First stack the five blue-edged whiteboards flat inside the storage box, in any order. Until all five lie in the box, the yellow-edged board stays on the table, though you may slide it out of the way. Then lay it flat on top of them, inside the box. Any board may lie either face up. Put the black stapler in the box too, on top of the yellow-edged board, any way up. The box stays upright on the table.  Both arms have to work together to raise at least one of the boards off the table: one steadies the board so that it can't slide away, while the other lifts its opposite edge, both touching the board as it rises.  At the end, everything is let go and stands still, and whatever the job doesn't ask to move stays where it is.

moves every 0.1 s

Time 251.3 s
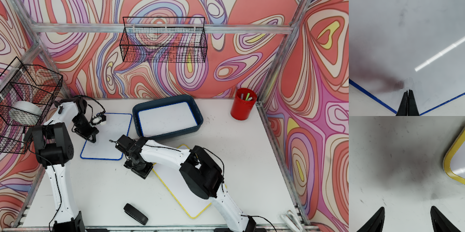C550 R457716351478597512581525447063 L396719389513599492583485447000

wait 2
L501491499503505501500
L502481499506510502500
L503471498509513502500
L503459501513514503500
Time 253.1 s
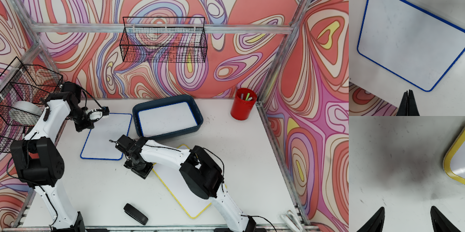C550 R457716351478597512581525447063 L402690392508596526541521411000

L495502556514511508500
L496503556514511508500
L496498544512508507500
L497498544513508507500
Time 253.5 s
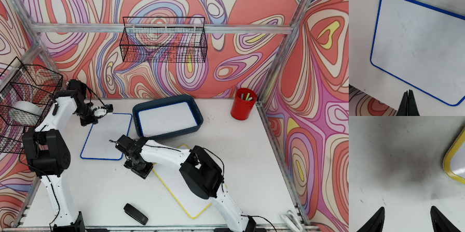C550 R457716351478597512581525447063 L402695405507595531532528409000

L497499546513508507500
L498502553514509508500
L497501543512507507500
L498503542512508507500
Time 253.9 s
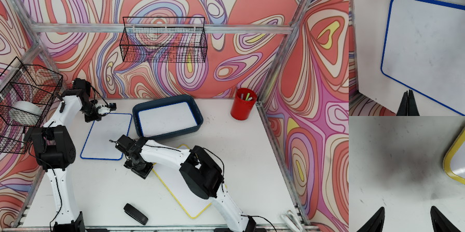C550 R457716351478597512581525447063 L403701415507593536524533409000

L498502544513508508500
L499504553515509508500
L499502543513507507500
L500505541512507508500
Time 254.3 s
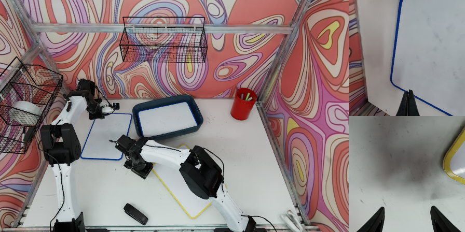C550 R457716351478597512581525447063 L403707426506591541517539410000

L500505542513508508500
L500505548515508508500
L500504540513507507500
L500504534511506507500
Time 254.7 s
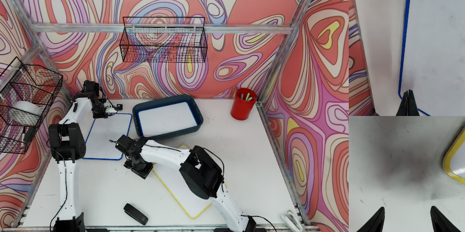C550 R457716351478597512581525447063 L404714434506589545509545411000

L500501531511505506500
L500498530511504506500
L500498527510504506500
L499497524509503505500
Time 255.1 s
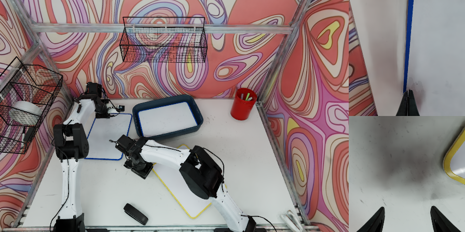C550 R457716351478597512581525447063 L405718439506588548505548412000

L499495522509503505500
L498493521509502505500
L498493521509502504500
L499493521509502504500
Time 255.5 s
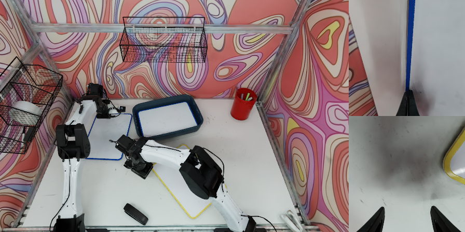C550 R457716351478597512581525447063 L405720441506587549502549413000

L499494520508502504500
L499492518508502504500
L499489516507501504500
L499490513506501503500
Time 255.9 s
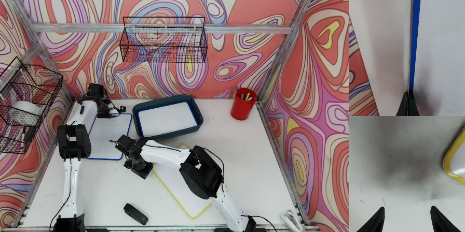C550 R457716351478597512581525447063 L405721443506586551501551414000

L499490512506501503500
L498491510506501503500
L498491510506501503500
L498491509505500503500
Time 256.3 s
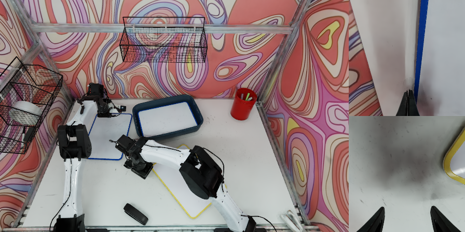C550 R457716351478597512581525447063 L405720445505585553500553415000

L499493507504500502500
L500494504
L500495503
L499497501
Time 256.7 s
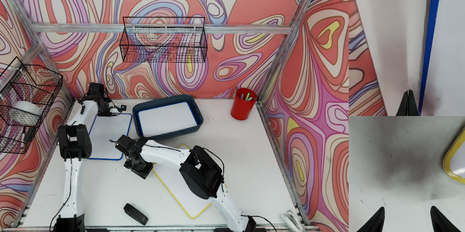C550 R457716351478597512581525447063 L405719447504583555499555417000

L499498500
L500498499
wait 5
L500498499
L500498499
L500498499
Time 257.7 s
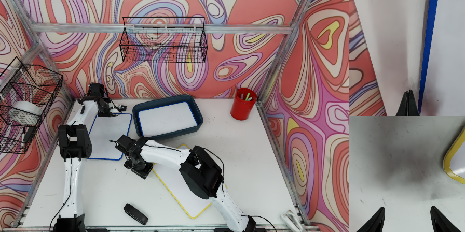C550 R457716351478597512581525447063 L405720446504584555499555416000

L500496500
L500495501
L500495501
L500495501
L500495501
R499500500500497500500 L499503502
R498500499499494499500 L499510503
R496500498499490499500 L500514503
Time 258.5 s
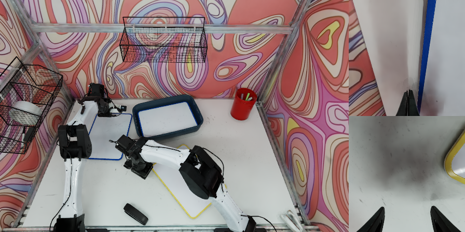C550 R457716350478597511582524449063 L405720446504584555499555416000

R493499498500487499500 L500518503
R492496498501485500500 L500520502
R491495498501484500500 L500519502
R491495499501484500500 L500520502
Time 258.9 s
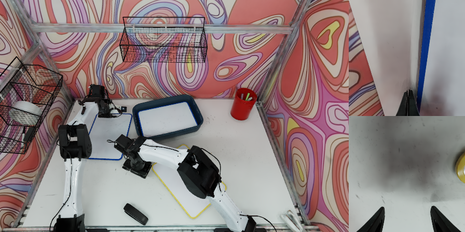C550 R455716350478597508588523459063 L405722447504583555499556417000

R491495499501484500500 L500520501
R492496498500484500500 L500516500
R492496497500484499500 L500514498497500500500
R491496497500484500500 L499515491495500500500
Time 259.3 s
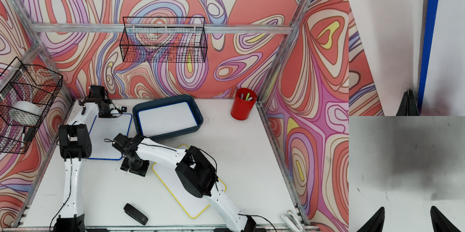C550 R453716350478597505593523471063 L405723447504583556499556417000

R492497496500484500500 L498517485493499500500
R493497495500483500500 L496516478491498500500
R492497495500483500500 L494515471488496500500
R491496495501483500500 L493515462483494500500
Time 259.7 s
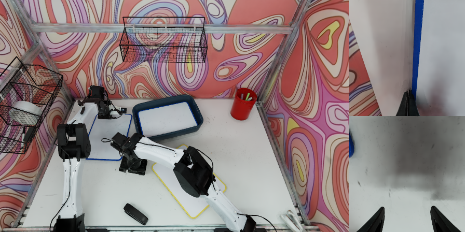C550 R451716349478597501596522484063 L405723443503585553499553415000

R491496494501483501500 L491515455479492500500
R492496493500483501500 L490515447475491499500
R491497492500483501500 L489515441472489499500
R492497494500487501500 L490515450476491499500
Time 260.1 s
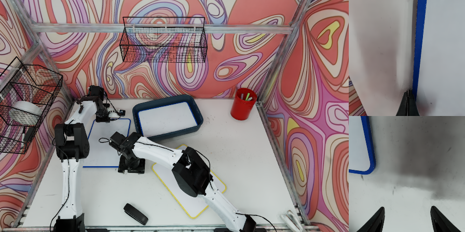C550 R450716349478597499597522498063 L404723433500592539505539408000

R493497493500487501500 L489514450476490498500
R493497493500486501500 L488512448475489498500
R491496493501484502500 L487512445476488497500
R490497492501483502500 L487511444477487497500
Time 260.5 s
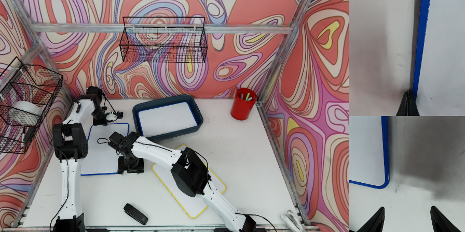C550 R448716348478597496597522509063 L401723423499597524513524404000

R490497491500483502500 L489511443483487498500
R490497492500483502500 L491511443489487498500
R491497492500483502500 L493511441492487499500
R493497491500483502500 L494511448495488499500
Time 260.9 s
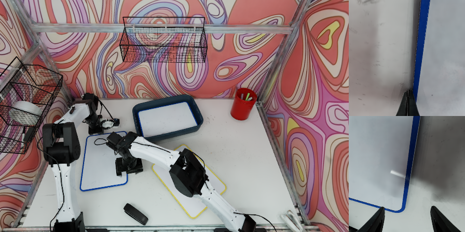C550 R447716347478597493595523522063 L400723404499599514524514404000

R494497492500487501500 L494510467497490500500
R493497492500488502500 L496510468497490500500
R491497493500489502500 L497511463497490500500
R492497494500491502500 L497510466497491500500
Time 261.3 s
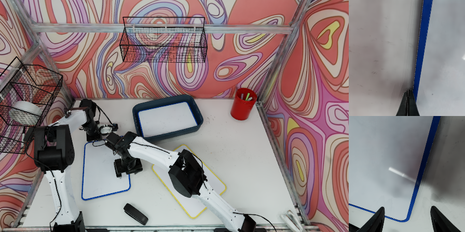C550 R445716346478597491592524531063 L400723394498599514531514406000

R493497495500493502500 L498510464495492500500
R496497495500495502500 L498510467496492500500
R496497495500496502500 L500510466495493500500
R496497495500497502500 L502511465494495499500
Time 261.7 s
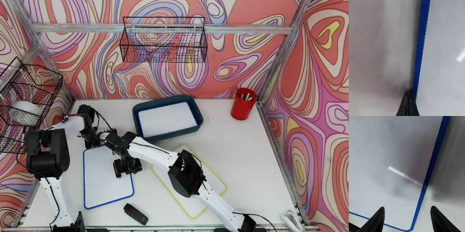C550 R445716346478597490591524534063 L400723386497599514536514408000

R496497495499497501500 L498506484494497499500
R497497496 L495501499495498500500
R497497497 L493499507495498500500
R498499499 L491500511495498500500
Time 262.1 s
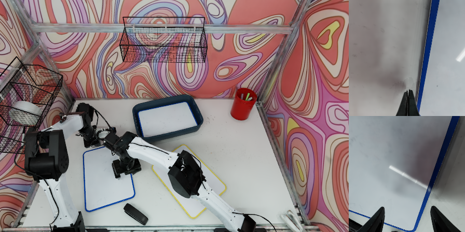C550 R444715344477597489590525536063 L400719388497599516537516408000

L492509503493498499500
L493511495492499499500
L495509491492499499500
L497506493493499499500
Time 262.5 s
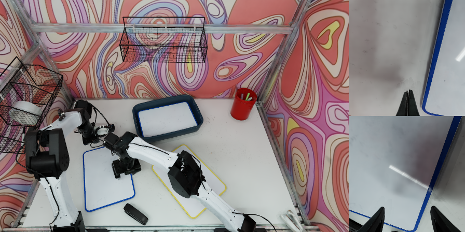C550 R444715344477597489590525536063 L398717389497599514538514409000

L497503496494500499500
L497503496494500499500
L497504496494500499500
L497505495494500499500
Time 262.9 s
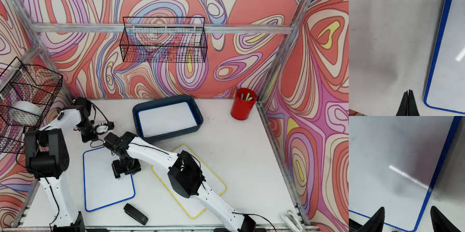C550 R444715344477597489590525536063 L398714390497599514538514409000

L497507495494499499500
L497510494494499499500
L497511494494500499500
L497512495495500500500
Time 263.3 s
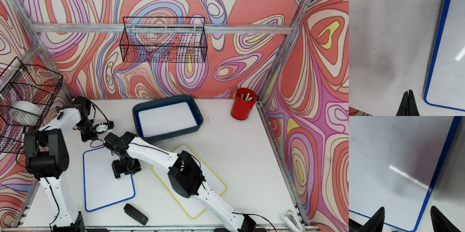C550 R444715344477597489590525536063 L398713390497599514538514409000

L497512495495500500500
L497512496495500500500
L498512496495500500500
L498510497496500500500
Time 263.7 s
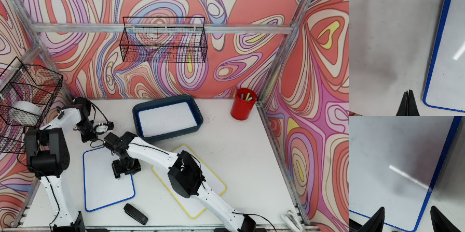C550 R444715344477597489590525536063 L398715389497599511539511408000

L499505498
hold
hold
hold
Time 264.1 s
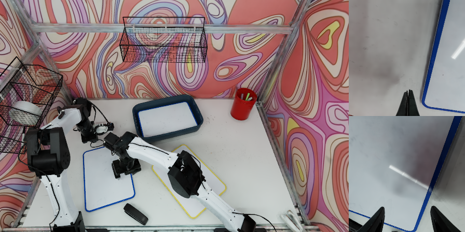C550 R444715344477597489590525536063 L397716389497600509538510408000

hold
L501498493499495498500
L502495486497490497500
L503492480495486495500
L504490475495484494500
L506484468494480493500
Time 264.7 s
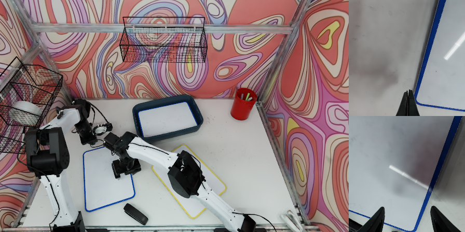C550 R444715344477597489590525536063 L397716384498600503548504412000

L508478463494476492500
L511474461494473492500
L512474460494472492500
L515477459495470493500
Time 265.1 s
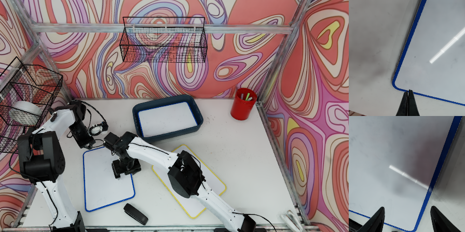C550 R444715344477597489590525536063 L398710374503600498567497426000

L517480459495469494500
L521482460496469495500
L523483463498469496500
L526487464500468497500
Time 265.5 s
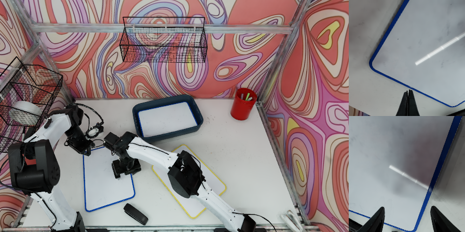C550 R444715344477597489590525536063 L401706362506600495585493448000

L528490465501468498500
L529494467503469499500
L528498470505469499500
L523503471505470498500
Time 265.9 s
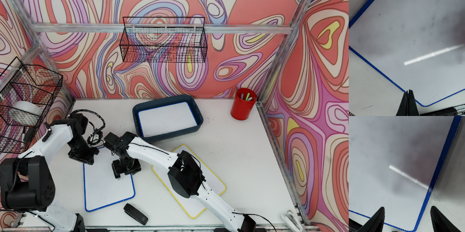C550 R444715344477597489590525536063 L409704350505600497596494473000

L519506472506470497500
L510510472505471495500
L504513473504473494500
L494516474503475491500
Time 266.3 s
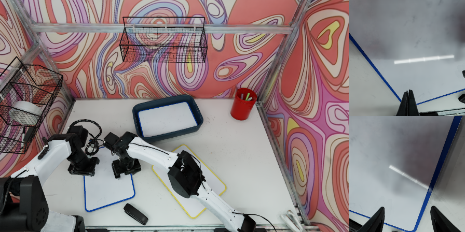C550 R444715344477597489590525536063 L412708339508600500600492498000

L486519474503476489500
L490513484503484491500
L490511487505488490500
L489510490506490489500
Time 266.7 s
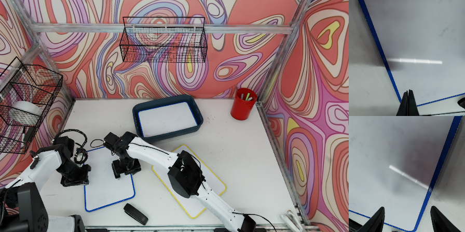C550 R444715344477597489590525536063 L406713332516599502597484519000

L486512486505490489500
L493507490505495492500
L499505493505498493500
L499505493505497494500
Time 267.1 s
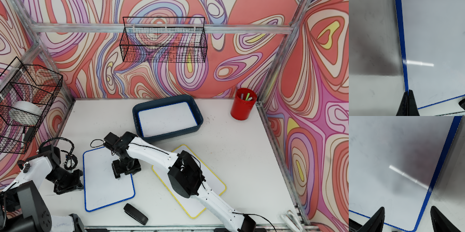C550 R444715344477597489590525536063 L401716328523597505593476528000

L498506491505495494500
L501504493504497496500
L502502495504498497500
L502502497505498497500
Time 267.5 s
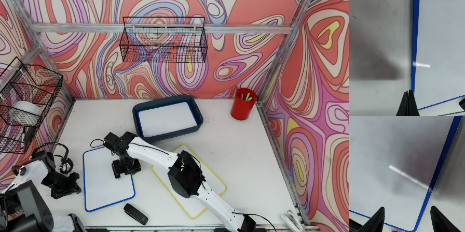C550 R444715344477597489590525536063 L399717326526596508591473533000

L501503495504497497500
L501504494504497496500
L501503494504497496500
L501503495504497497500
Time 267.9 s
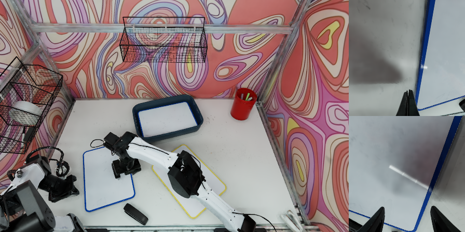C550 R444715344477597489590525536063 L398718324528596510588471537000

L504502497503499498500
L505501500503500498500
L506500501503501499500
L506501501503501499500
L506500501503500499500
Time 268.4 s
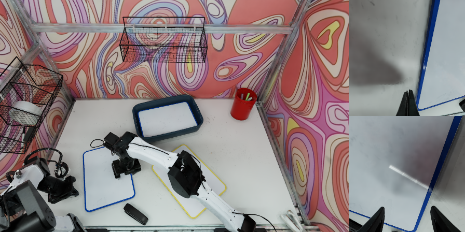C550 R444715344477597489590525536063 L398719323528595510588470538000

L506500501503500499500
L505500500
L503500501
hold
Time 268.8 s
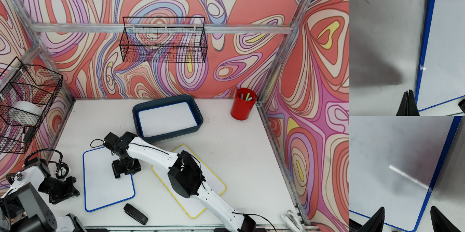C550 R444715344477597489590525536063 L399719323529595512587469537000

hold
hold
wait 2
R505500495500503500500 L503500499500503500500
R509499490500506500500 L506500499500506500500
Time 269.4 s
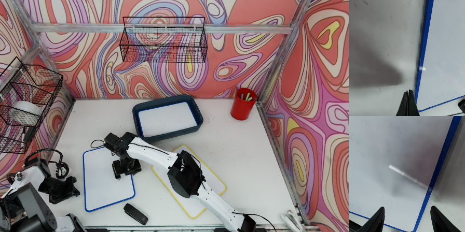C550 R444716344478597489590525536063 L399719324529595513587468537000

R509502490500505500500 L506505499500505500500
R500494495503503504500 L503510499500504500500
R496498499503502504500 L501513499
R496502501502501504500 L499514501
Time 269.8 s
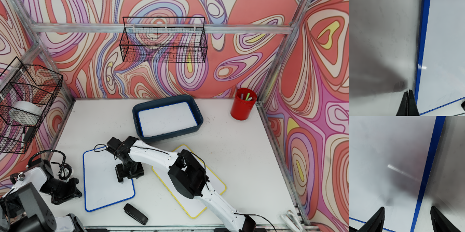C550 R448720342480597488592523531063 L400721323530595512588468534000

R496505500502500503500 L499512501
R496508500502500503500 L499509502
R495511500502500503500 L499507502
R495513500 L500507501
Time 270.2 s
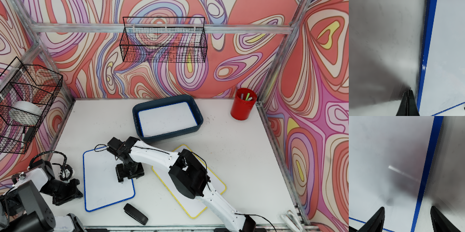C550 R448719342478597489592524530063 L400723323530595512588468534000

R494512499 L501506501
R493511499 L502505501
R491510498 L504505502
R489509498 L507505503
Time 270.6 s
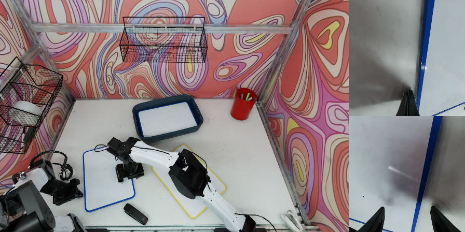C550 R448719342478597490592524530063 L401723323530595512589468534000

R487508497 L508504503
R486507497 L508504502
R486506495499498503500 L507503499499500498500
R487505495499498504500 L507502497498500497500
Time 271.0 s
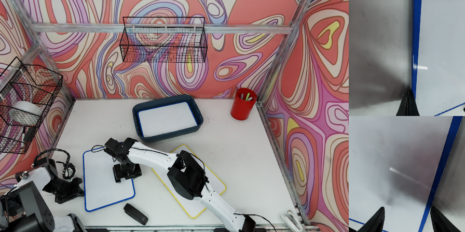C550 R444719342476597491592525531063 L402723325529595512589468532000

R484502493499498506500 L508502496498500496500
R479498493499497508500 L509502496498500495500
R467490489500496513500 L513502495498500493500
R456482486500494519500 L518502494498500490500
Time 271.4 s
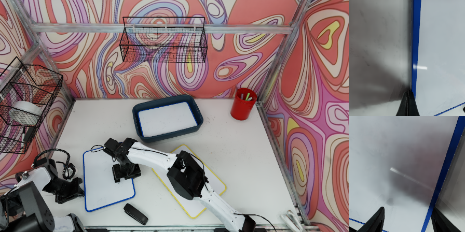C550 R444719342476597491591526531063 L402723325530595512589468532000

R453481486500493520500 L519502494498500490500
R453480486500493520500 L519502494498500490500
R453480486501493521500 L519502494498500490500
R453477486505495524500 L519502494498501490500
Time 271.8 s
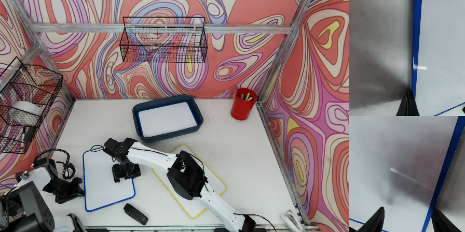C550 R443719342476597492592526531064 L402723325530595512589468532000

R453475485508496527500 L519502494498501490500
R453473485512497530500 L519502494498501490500
R452471485514497531500 L519502494498501490500
R452469485514498532500 L519502494498501490500
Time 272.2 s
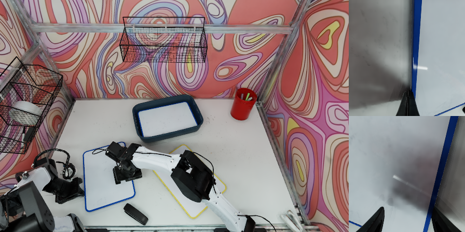C550 R444719342467594503590530531064 L402723325530595512589468532000

R453468485513498532500 L519502494498501490500
R454467484513498533500 L519502494498501490500
R454465484513498534500 L519502494498501490500
R456464483510498537500 L518502494498501490500
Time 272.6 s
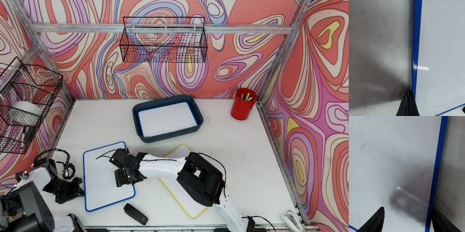C550 R444718342457589518588537531064 L403723325530595512589468532000

R458464483508498539500 L519502494498501490500
R460464483503498539500 L519502494498501490500
R462464484500497537500 L518502494498501490500
R464466483497496535500 L518502494498501490500
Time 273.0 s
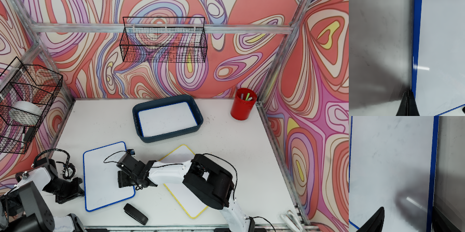C550 R444717342444578526582550527064 L403723325530595512589468532000

R466467483495494535500 L518502494498501490500
R469471482493493535500 L518502494498501490500
R471474480492491534500 L518502494498501490500
R477478479492490531500 L517502494498501491500
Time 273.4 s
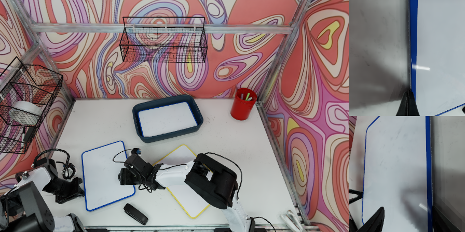C550 R444715344432567529573565522064 L403723325530595512589468533000

R481482478491489528500 L516502494498501491500
R486485478491489526500 L515502494498501492500
R491488478490489524500 L513502494498501493500
R495488479490490522500 L512502494498501494500
